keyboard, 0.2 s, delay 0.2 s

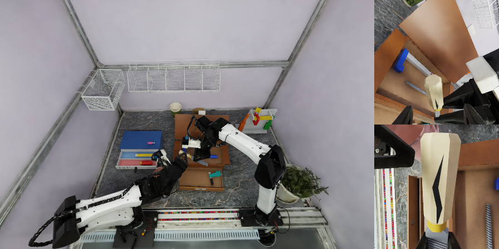R 37 722 364, -48 84 -25, 6 31 95, 20. L -35 680 343, 32 35 88, 54 -83 14, 54. Camera 888, -1 77 63, 100 1 0

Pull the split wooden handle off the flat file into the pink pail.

R> x20 L> d5 f5 w8 k1 l1
